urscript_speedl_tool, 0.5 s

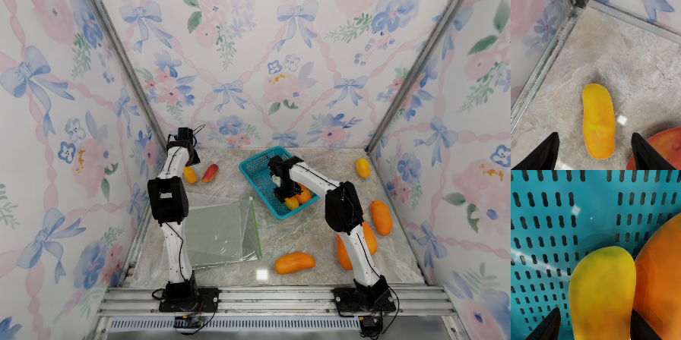R 145 841 517, 11 99 8, 84 -14 53, 61. L -340 770 671, -33 84 43, 87 9 48, 69. Camera 882, 0 78 63, 100 0 0

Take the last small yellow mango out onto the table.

speedl(in_tool([0.000, -0.001, 0.006, -0.01, 0.00, 0.00]), a=5) # right
rq_move(101) # right
speedl(in_tool([0.000, 0.000, 0.000, 0.00, 0.00, 0.00]), a=5) # left
rq_move(63) # left
